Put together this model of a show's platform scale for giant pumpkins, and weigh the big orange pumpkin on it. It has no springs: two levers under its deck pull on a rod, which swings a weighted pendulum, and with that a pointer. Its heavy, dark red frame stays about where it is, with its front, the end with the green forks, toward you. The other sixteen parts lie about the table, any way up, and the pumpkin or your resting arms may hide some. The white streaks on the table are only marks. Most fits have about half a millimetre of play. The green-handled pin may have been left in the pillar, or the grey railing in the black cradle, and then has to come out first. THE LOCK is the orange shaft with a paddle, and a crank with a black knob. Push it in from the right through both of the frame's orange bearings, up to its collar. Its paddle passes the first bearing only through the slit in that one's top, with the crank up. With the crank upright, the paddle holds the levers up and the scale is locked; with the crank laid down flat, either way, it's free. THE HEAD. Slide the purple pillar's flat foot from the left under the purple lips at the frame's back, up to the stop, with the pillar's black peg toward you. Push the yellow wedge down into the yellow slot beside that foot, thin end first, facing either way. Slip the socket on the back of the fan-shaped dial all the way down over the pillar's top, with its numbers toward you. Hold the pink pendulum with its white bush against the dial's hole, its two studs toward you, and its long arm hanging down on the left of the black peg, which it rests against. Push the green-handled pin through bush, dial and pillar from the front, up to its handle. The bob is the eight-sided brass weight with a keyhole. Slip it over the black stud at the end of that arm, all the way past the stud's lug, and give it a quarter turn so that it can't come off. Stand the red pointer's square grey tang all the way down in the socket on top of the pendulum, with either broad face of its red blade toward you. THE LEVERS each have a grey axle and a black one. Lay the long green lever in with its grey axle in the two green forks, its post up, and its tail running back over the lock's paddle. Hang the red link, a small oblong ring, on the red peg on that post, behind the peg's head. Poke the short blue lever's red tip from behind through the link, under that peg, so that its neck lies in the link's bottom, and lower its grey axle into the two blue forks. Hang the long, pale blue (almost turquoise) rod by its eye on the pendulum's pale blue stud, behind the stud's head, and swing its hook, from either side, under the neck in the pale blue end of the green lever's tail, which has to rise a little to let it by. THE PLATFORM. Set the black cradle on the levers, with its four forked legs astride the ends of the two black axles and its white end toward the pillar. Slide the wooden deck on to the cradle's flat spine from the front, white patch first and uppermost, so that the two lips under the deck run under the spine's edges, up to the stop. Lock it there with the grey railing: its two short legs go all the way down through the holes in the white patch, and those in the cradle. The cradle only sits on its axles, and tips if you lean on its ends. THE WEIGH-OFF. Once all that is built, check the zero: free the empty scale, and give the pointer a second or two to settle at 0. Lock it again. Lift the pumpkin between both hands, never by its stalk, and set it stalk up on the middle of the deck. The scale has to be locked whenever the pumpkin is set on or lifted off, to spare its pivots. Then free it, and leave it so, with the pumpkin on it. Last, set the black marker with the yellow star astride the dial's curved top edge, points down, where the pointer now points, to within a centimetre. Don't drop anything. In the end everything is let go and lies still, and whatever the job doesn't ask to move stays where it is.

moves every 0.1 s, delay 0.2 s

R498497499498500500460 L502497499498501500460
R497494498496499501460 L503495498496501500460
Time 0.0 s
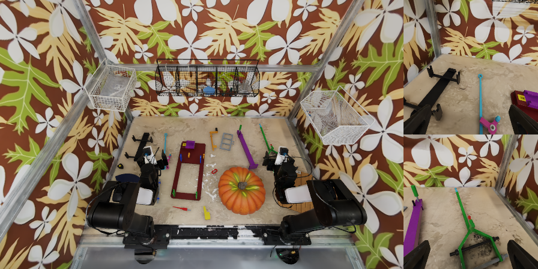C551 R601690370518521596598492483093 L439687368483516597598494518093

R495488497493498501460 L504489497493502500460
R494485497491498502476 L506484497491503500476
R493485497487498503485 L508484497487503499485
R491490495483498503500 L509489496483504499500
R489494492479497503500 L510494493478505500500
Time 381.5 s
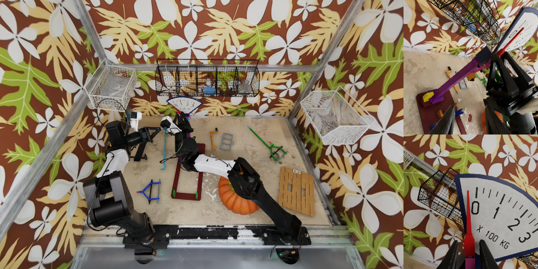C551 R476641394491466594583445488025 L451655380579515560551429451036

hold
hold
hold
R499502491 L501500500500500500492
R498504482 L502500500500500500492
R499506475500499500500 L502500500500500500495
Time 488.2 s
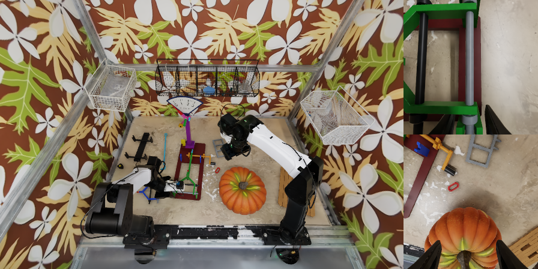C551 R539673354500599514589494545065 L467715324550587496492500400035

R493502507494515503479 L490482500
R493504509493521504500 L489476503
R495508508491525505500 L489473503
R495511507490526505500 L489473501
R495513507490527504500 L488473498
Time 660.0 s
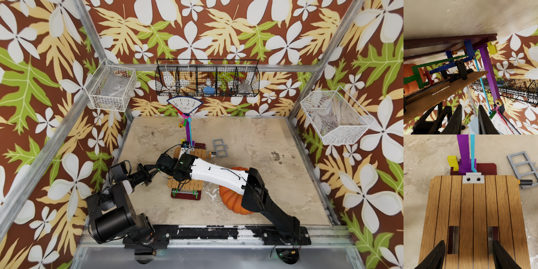C551 R484683350501576565600504494056 L450693351570529565442471576019

R532485538497496496500
R529493534497494496500
R525504533496492495500
R521512533496490496500
R518516534496490496500
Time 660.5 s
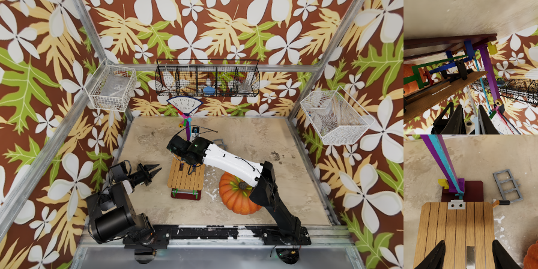C551 R497673363502578563600503493056 L450693351570529565442471576019

R518518535496489498500
R518518538497490499500
R516518534497490499500
R515520534498490500500
R514524533498490500500
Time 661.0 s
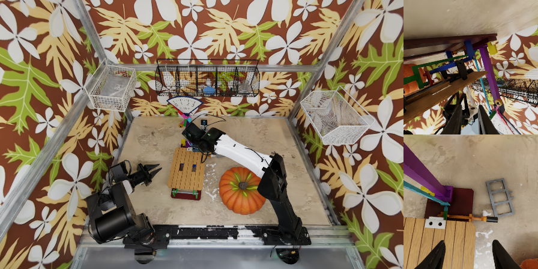C551 R507678375500581558600500501056 L450693351570529565442471576019

R514525531498490500500
R514527533498490500500
R514530533498490500500
R512531530498490500500
R511538528498490500500
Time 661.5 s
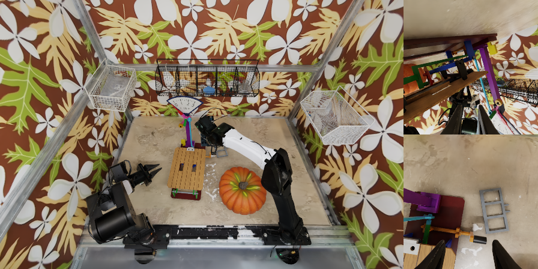C551 R515684387495583555600500509056 L450693351570529565442471576019

R510546527497490499500
R510551526496490498500
R508554524496492498500
R506555519497494498500
R504553514497495498500
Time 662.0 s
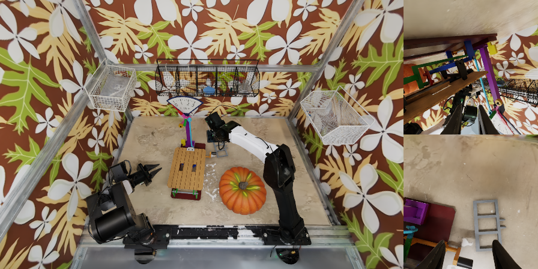C551 R520690395490584554599502515056 L450693351570529565442471576019

R503547512498496498500
R502540511498496499500
R503538511498497499500
R503538509498498499500
R503539508497498498500
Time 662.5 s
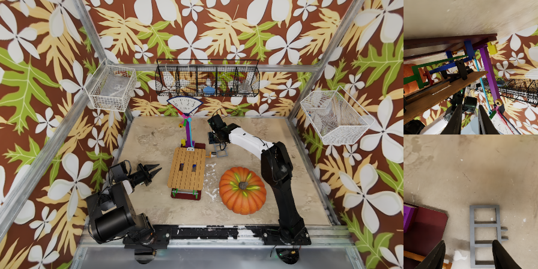C551 R522699400488584553598502519056 L450693351570529565442471576019

R502540506497498498500
R503539506497498498500
R503537507497499498500
R504535506497499498500
R504533504497499498500
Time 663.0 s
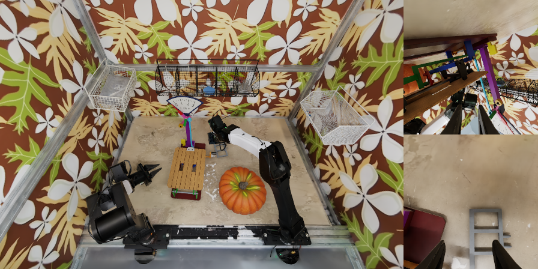C551 R522702402488584553598502519056 L450693351570529565442471576019

R503529504498499498500
R503527504
R503527503498499498500
R503527503498499498500
R504526501497499498500
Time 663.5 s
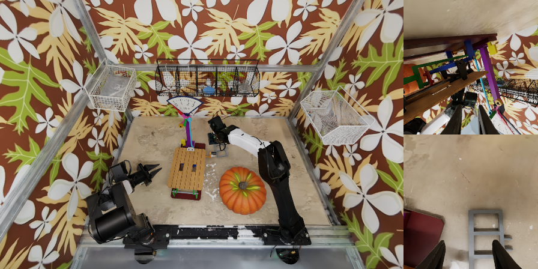C551 R522704402488584553598502519056 L450693351570529565442471576019

R503519500497499498500
R501508500
hold
R498495501
R498495501
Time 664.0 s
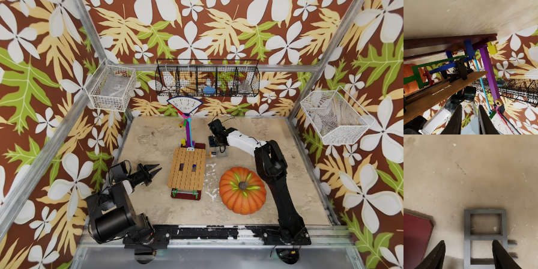C551 R523711402490586550598500520056 L450693351570529565442471576019

R499496501
R499496501
R499496501
R499496501
R499496501
R499496501
R499496500
R500498500
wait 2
R498506503500500500474
R496511505500500500474
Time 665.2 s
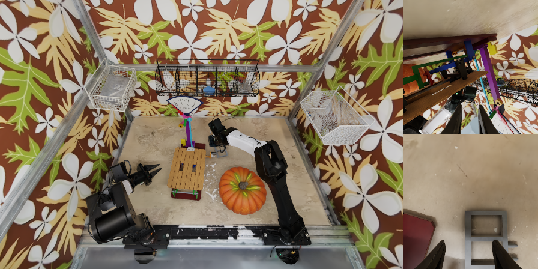C551 R523711403489586550598500520056 L450693351570529565442471576019

R496514506500500500486
R498520506
R499522506
R499520507
R498516508
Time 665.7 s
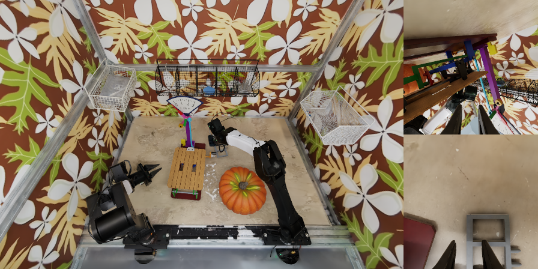C551 R522713404489586550598500520031 L450693351570529565442471576019

R499513508
R500513508
R501514508
R501515507
R501514506
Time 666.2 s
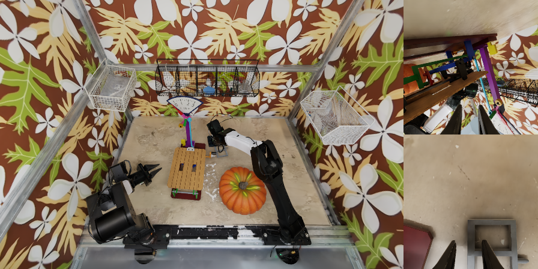C551 R521716406489586550598501521031 L450693351570529565442471576019

R501511504
R501509503
R500508503
R501508503
R501508503
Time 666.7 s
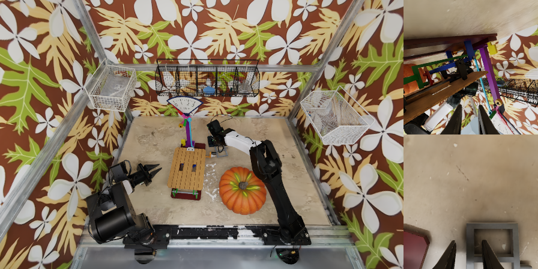C551 R521717407489586550598501520031 L450693351570529565442471576019

R501508502
R501506501
R500503501
hold
hold
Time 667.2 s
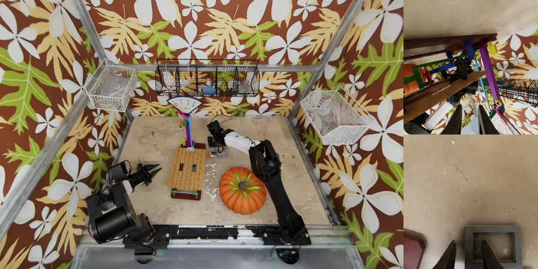C551 R521719407489586550598500520031 L450693351570529565442471576019

R500500500500500500469
R500500500500500500469
R500500500500500500489
R500500500500500500492
R500500500500501500492
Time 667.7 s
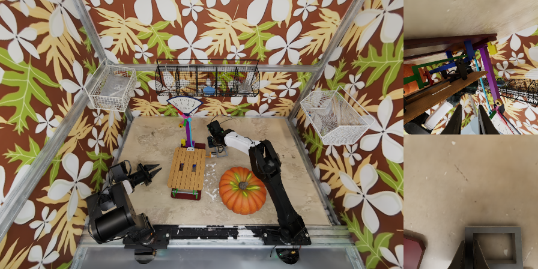C551 R521719407489586550598501520009 L450693351570529565442471576019

R500500500500500500492
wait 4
R498492499 L501496501503503503540
R497484498 L503492502506506506540
R503480498500501499492 L504488504510508510526
R511479497499502498492 L506485505513510513506
R525480495499506496492 L508484503514511514500
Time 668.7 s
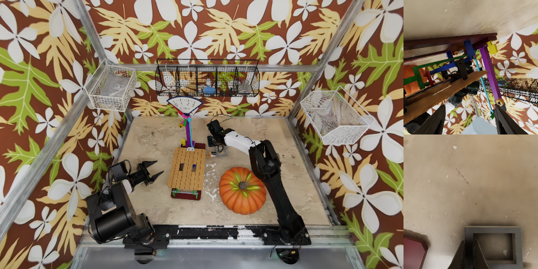C551 R521717408489585551598501520009 L449692352571529564445466576061

R537475496500509494492 L508484503515511515500
R546467495503513495492 L508485502515511514500
R551462493505516497492 L508487501515511514500
R541464493506514499492 L506490501512508512500
R531465495508514502492 L506489501513509512500
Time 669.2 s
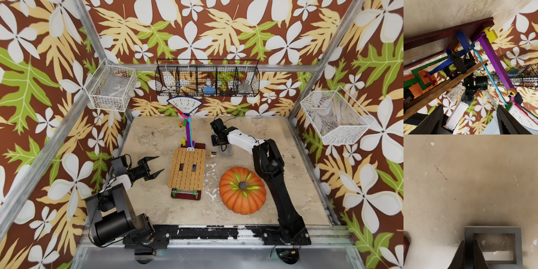C551 R532715406497587549599496512009 L452687353575530559462446575064

R524468496510513505492 L507487502514510514500
R520469494510514508492 L508485502517511515500
R518466495512514511492 L509485502518512516500
R515460497515515516492 L510486500519512516500
R512458496516515519492 L511485501520513517500
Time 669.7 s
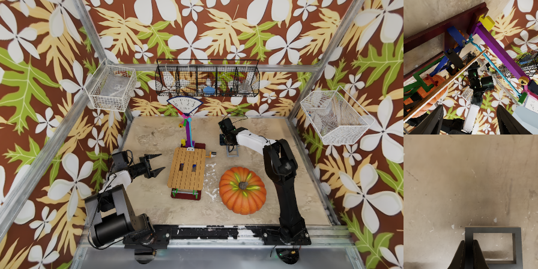C551 R541709403500584554600501498009 L455683353577532555480430569064

R507456495517514522492 L511484500521513517500
R502456496517513525492 L511484500521513517500
R498457494517510527492 L511484500521513517500
R495457493516509528492 L512484500522514516500
R493456491516507529492 L512484499522514516500
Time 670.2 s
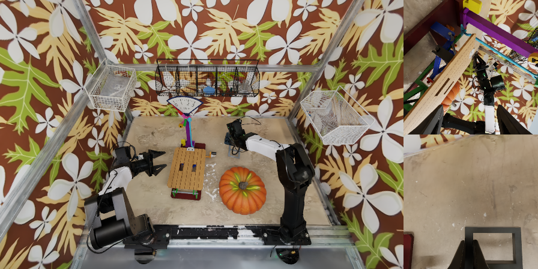C551 R545699399492575566596523485009 L460679354580534549503415553064

R491455490516505530492 L512485498523514516500
R487454487515503531492 L512484498523514516500
R485453485515502531492 L513484498523514515500
R483452483514500531492 L513483498523514515500
R483452480514498531492 L513484497524514515500
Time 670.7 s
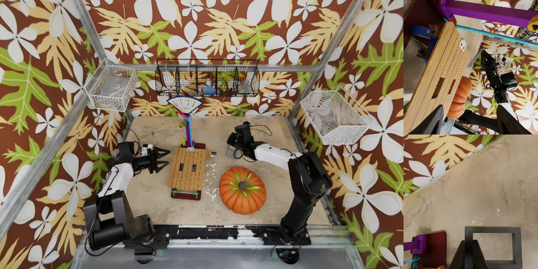C551 R543690394476560576583554484009 L464674353583536543525407528064

R483451478513497531492 L513484497524514514500
R482451475513495531492 L513484497524514514500
R481452474512494529492 L513484496524514514500
R481453473512492528492 L513483496525514513500
R481453470512491527492 L513483495525515513500
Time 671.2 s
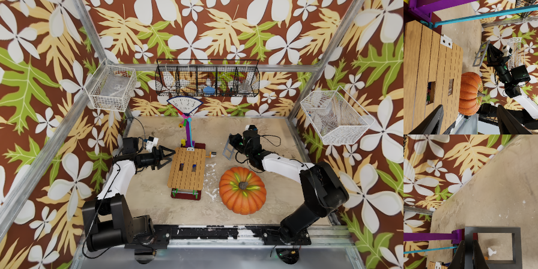C551 R539679387459541582561579492009 L470670352585538537541409500064

R481453466512489528492 L514483495525515513500
R480451462512488528492 L514483495525515512500
R480450459512486528492 L514484494525514512500
R485458469510489521492 L509487496520510509500
R486459467510488520492 L509487496520510508500
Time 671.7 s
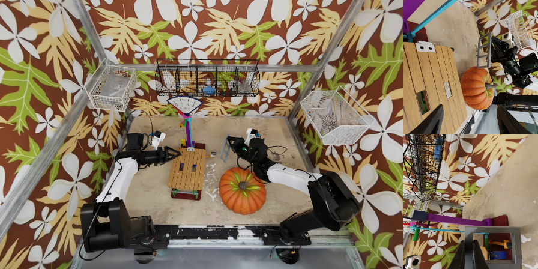C551 R533668376442519579537593505009 L476666350586539531548418468064

R486459464510487520492 L510486497520511508500
R488466466509489517492 L509487497518510507500
R487464462510487517492 L510485497519510508500
R487462460510486518492 L510486496520511508500
R490467463509487516492 L509487496518509507500
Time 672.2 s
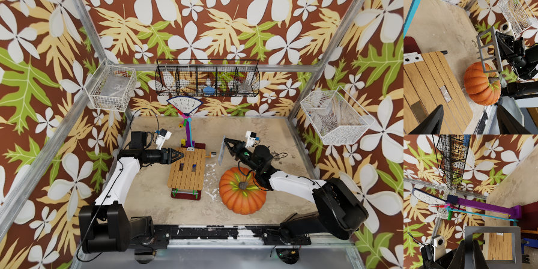C551 R528660368431502573519597515009 L479664349587540528549428450064

R489465460510486516492 L510486495519510507500
R489464457511485516492 L511486494521511507500
R491468461510487513492 L509487496518510506500
R493470463509488512492 L510486495520511507500
R495472467509489511492 L511485494522512507500
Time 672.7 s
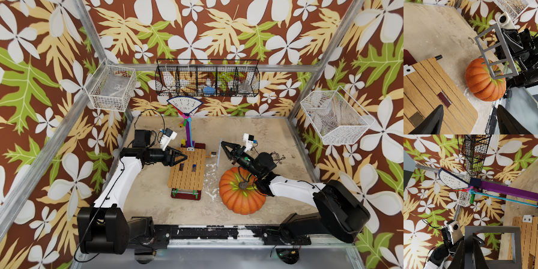C551 R522652356421484560499597525009 L484661347588541523545444431064

R498479473507491508492 L515485492524514508500
R500484479505494506492 L516484492526514508500
R502489485503496504492 L516484492527515507500
R503492487502497503492 L515484493527515507500
R503493488502498503492 L515485493527515506500
